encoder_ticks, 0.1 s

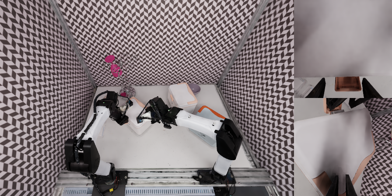R joints 50 105 82 -19 -1 -69, 330 93 171, 46 58 -67, 69 24 68, 9. L joints -5 85 70 -59 13 40, 312 237 148, 24 -25 -94, -73 -68 -1, 59. Camera -109 62 878, 63 2 -78, 0 -100 -3
2618,3240,2977,1834,2038,1267,9,1990,3015,2847,1379,2197,2502,59

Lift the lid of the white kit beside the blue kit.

2618,3251,2975,1811,2033,1272,10,1961,3050,2876,1339,2158,2465,55
